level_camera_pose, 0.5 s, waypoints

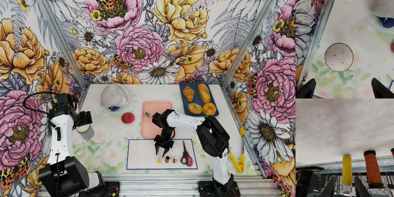R 63 828 294, -25 79 -56, 91 0 -41, 33. L -369 691 415, -14 92 38, 94 0 34, 92. Camera 886, -1 76 65, 100 1 0
R516707324475579444591500459033 L408673354486592538594500534092

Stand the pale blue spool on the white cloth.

R522693340488593465598505479034 L408673354486592538594500534093
